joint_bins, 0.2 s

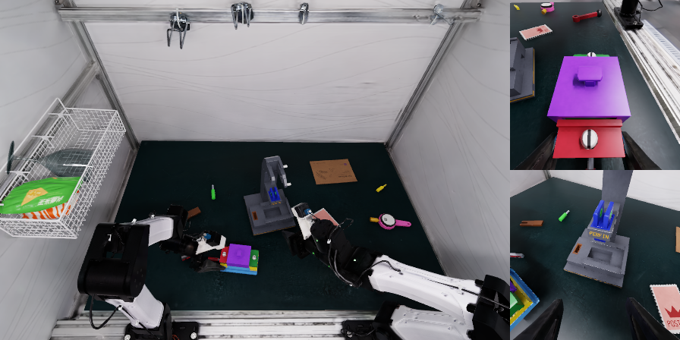R joints 48 66 30 3 15 10, 260 -74 138, 72 44 -53, 52 -86 -1, 65. L joints -4 94 39 -41 61 97, 204 145 63, -11 -87 -49, -99 13 0, 66. Camera -121 56 877, 64 -1 -77, -1 -100 1

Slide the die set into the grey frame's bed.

128 128 128 128 128 128 176 128 127 138 142 128 97 142
